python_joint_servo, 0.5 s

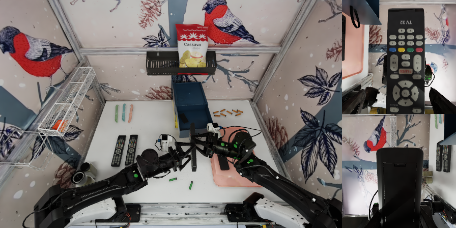R joints 32 57 33 23 -41 90, 222 -40 295, 30 95 -2, -3 -1 -100, 48. L joints -59 58 32 25 7 -90, 177 -24 287, 42 -91 -4, 2 -3 100, 90. Camera -116 53 880, 64 1 -77, 0 -100 -1
right.servo_j([0.566, 0.999, 0.577, 0.406, -0.707, 1.578])
right.gripper.move(0.048)
left.servo_j([-1.025, 1.021, 0.564, 0.438, 0.126, -1.576])
left.gripper.move(0.090)

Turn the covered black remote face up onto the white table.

right.gripper.move(0.030)
left.servo_j([-1.025, 1.021, 0.578, 0.444, 0.126, -1.576])
left.gripper.move(0.086)
